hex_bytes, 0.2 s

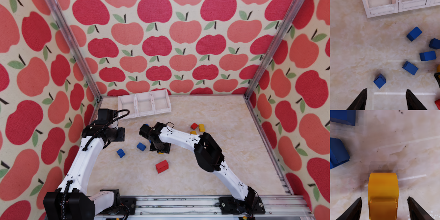R -40 853 407, 7 99 14, 98 -4 -18, 67. L -260 698 419, 0 87 49, 100 0 -1, 56. Camera 883, -2 77 64, 100 2 0

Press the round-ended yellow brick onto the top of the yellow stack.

7FA8088188088097FF47E800800800800800800679
